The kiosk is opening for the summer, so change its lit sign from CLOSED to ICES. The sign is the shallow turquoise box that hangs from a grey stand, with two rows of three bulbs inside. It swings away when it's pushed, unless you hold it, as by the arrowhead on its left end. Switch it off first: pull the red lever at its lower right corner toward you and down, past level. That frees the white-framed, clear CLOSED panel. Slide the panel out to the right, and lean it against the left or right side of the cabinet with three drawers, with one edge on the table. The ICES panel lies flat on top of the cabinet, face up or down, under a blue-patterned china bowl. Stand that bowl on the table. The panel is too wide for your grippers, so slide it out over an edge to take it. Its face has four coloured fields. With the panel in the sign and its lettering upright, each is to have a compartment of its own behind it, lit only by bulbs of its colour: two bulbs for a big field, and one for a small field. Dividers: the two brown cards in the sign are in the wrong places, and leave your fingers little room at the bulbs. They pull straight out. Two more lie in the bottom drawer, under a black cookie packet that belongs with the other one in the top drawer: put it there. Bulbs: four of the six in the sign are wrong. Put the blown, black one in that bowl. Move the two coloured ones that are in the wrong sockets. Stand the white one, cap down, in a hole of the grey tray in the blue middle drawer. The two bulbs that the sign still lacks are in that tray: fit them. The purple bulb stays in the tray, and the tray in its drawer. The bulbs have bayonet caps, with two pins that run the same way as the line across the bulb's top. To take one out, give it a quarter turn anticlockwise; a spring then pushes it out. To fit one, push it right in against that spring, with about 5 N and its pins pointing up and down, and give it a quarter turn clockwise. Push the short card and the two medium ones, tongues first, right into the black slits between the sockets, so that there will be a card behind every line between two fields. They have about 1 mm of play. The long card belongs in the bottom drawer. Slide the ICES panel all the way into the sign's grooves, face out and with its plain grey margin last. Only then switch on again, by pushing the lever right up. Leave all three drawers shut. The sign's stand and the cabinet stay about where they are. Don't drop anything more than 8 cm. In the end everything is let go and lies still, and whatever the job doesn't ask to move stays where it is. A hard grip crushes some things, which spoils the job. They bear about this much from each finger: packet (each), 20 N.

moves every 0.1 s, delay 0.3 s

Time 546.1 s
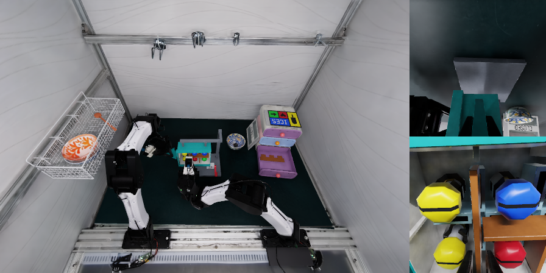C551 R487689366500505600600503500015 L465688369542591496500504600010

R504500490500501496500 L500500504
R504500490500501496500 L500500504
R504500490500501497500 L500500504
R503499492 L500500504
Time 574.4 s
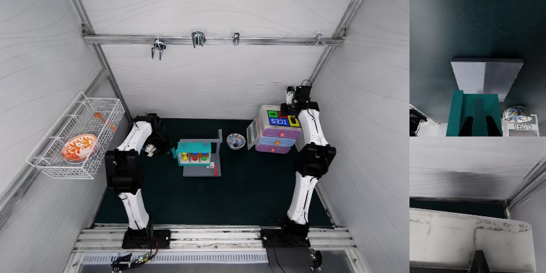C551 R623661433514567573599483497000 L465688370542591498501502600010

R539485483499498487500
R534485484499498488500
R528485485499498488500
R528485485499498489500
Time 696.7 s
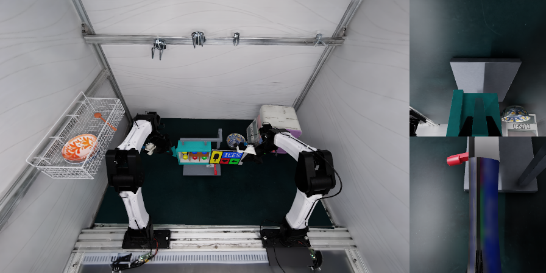C551 R556694365435576497497501600004 L465687372541591499501500600010

R499495503501500504497
R498495503501500504497
R497495503502500503497
R496495504502500503497
R496496504502499503497
R496496504502499503497
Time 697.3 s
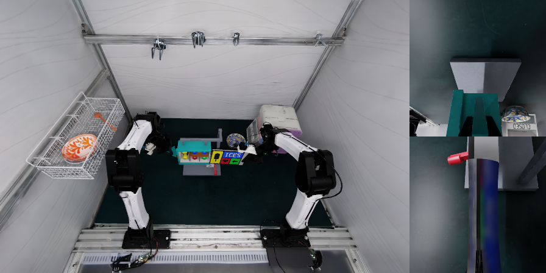C551 R557693364435576497498503600004 L465687372541591499501500600010

R496498503503499502497
R496500503503499502497
R496502502503499501497
R496504502503499501497
R497505501503499500497
R497506501503499499497
R497505501503499498497
R497503501503500497497
R497502501502500496497
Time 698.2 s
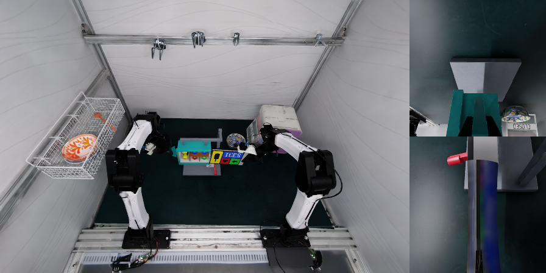C551 R556694364434575497498502600004 L465687372541591499501500600010

R496501501502499495497
R496500501502499494497
R496499501502499493497
R496498502502500493497
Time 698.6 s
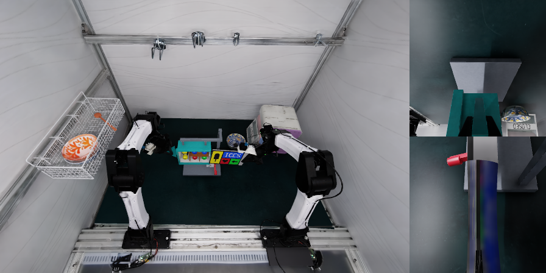C551 R556694364434575498498502600004 L465687372541591499501500600010

R496498502502500492497
R496497502501500492497
R495497502501500492497
R496497502500500492497
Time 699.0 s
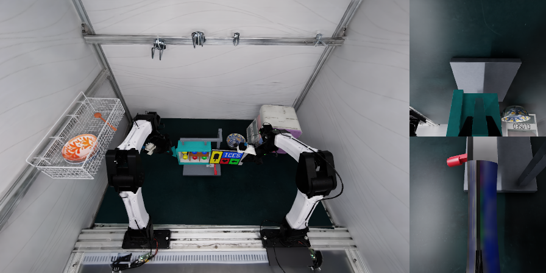C551 R556693364435576498498501600004 L465687372541591499501500600010

R495497501500501492497
R494496501499501492497
R494496501499502492497
R492497500499502492497
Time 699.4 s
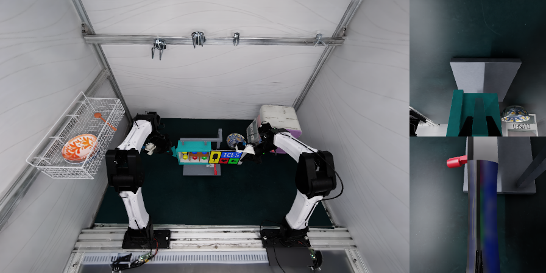C551 R555692365437577498497500600004 L465687372541591499501500600010

R492498499498502493497
R495499499498502493497
R495499498498502493497
R494499498498503493497
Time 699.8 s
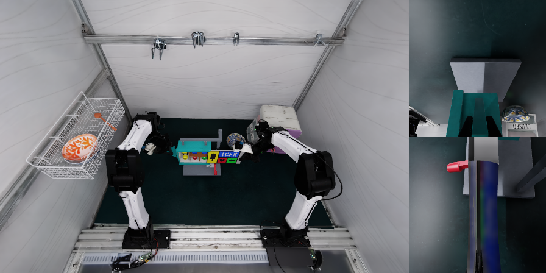C551 R552691365439579498496499600004 L465687372541591499501500600010

R495500498498503494497
R494499498499503494497
R494499498499503494497
R494499498499503494497
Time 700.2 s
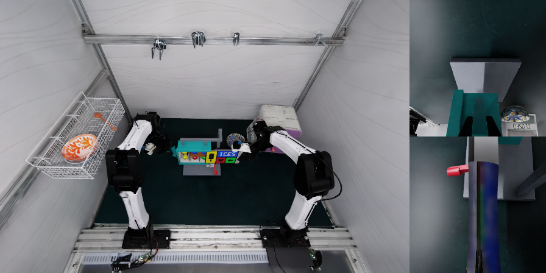C551 R550690365440580498496500600004 L465687372541591499501500600010

R496500499499502494497
R498501499499502495497
R499501499499502495497
R499501499499502495497
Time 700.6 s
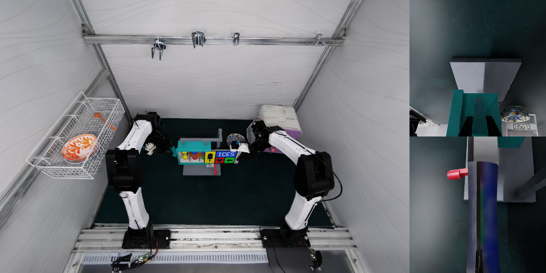C551 R549690364441581498497500600004 L465687372541591499501501600010

R499501499499502495497
R501502500499502495497
R502502500499501496497
R504503500499501497497
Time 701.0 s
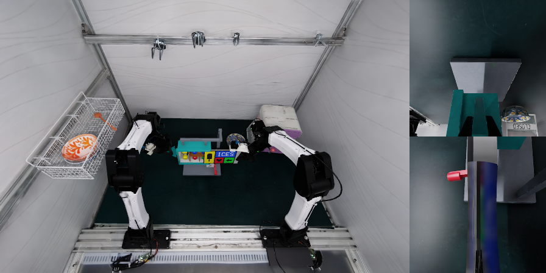C551 R548689364442581498497500600004 L465687372541591499501501600010

R504504500499501497497
R504504500
R504504500
R498503499499501499497
